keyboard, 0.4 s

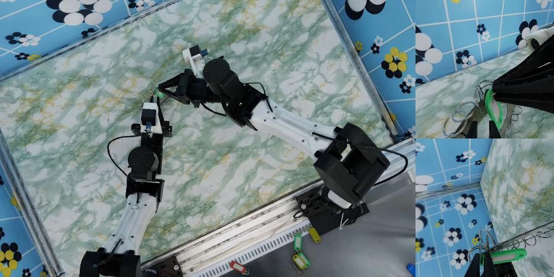R -115 667 161, -94 31 12, 28 94 -18, 3. L -141 692 129, 3 17 98, 99 11 -5, 10. Camera 815, 0 100 4, 100 0 0

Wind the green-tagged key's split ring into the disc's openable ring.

R> d1 r3 w1 i15 q3 l1 x3 L> a1 r5 s6 k9 l1 x1
